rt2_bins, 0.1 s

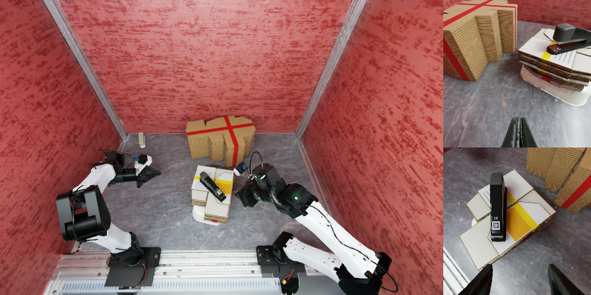R 186 -133 243, 51 48 -72, 68 -73 0, 57. L 308 235 166, 32 -87 -38, -94 -35 2, 0. Camera -156 -41 891, 65 -2 -76, -2 -100 1

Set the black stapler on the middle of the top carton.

0 128 128 128 128 128 128 87 128 128 128 128 128 128 255
